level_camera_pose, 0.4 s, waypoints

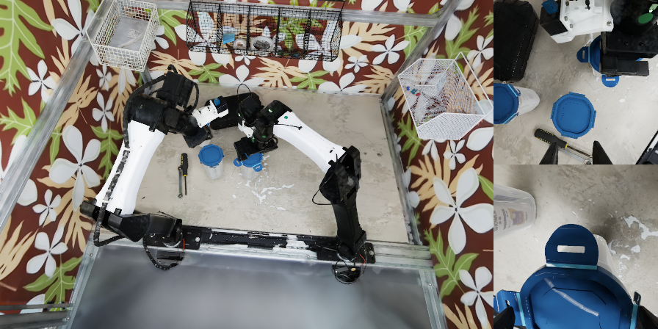R 29 790 458, -22 98 3, 87 18 46, 93. L -107 633 439, 41 85 34, 49 11 -87, 26. Camera 944, 1 88 47, 100 -2 0
R507698364478598503587518546093 L473658360541585534549511413026

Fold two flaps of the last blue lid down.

R507698364488599510588506547094
